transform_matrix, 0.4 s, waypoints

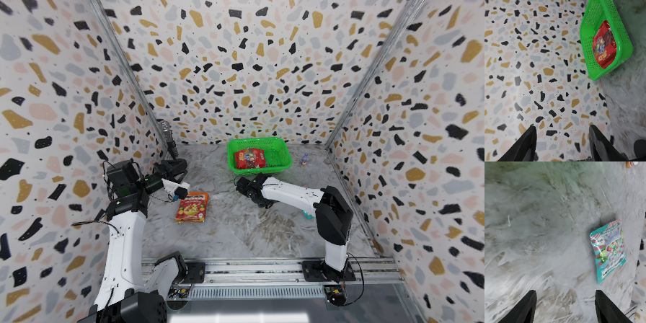R 286 -99 108, 36 -49 -79, 9 -83 55, 55. L 302 273 327, 73 -66 -19, -15 11 -98, 52. Camera -57 64 791, 64 -2 -77, -1 -100 2
right matrix: 0.927 0.093 0.364 0.286 0.274 -0.829 -0.487 -0.099 0.256 0.552 -0.794 0.108; gripper: 0.055
left matrix: -0.666 -0.153 0.730 0.302 -0.745 0.109 -0.658 0.273 0.021 -0.982 -0.186 0.327; gripper: 0.052

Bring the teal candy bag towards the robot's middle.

right matrix: 0.905 0.161 0.394 0.295 0.421 -0.473 -0.774 -0.184 0.062 0.866 -0.496 0.098
left matrix: -0.666 -0.153 0.730 0.302 -0.745 0.109 -0.657 0.273 0.021 -0.982 -0.187 0.327; gripper: 0.053
